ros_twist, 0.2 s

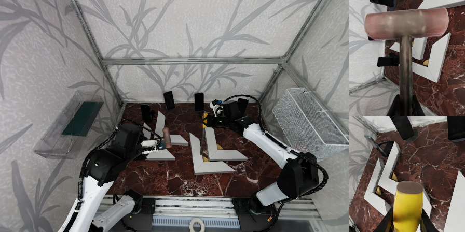R 393 -75 225, 49 59 -64, 29 -80 -52, 29. L 210 224 328, 66 -20 -72, -75 -13 -65, 15. Camera -89 80 892, 62 3 -79, 1 -100 -3

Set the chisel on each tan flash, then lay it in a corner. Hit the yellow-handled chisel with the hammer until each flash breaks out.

right_twist: {linear: {x: 0.040, y: -0.249, z: -0.058}, angular: {x: -0.30, y: 0.65, z: -0.79}}
right_gripper: {position: 0.010}
left_twist: {linear: {x: -0.064, y: -0.092, z: -0.226}, angular: {x: -0.34, y: 0.85, z: -0.31}}
left_gripper: {position: 0.000}
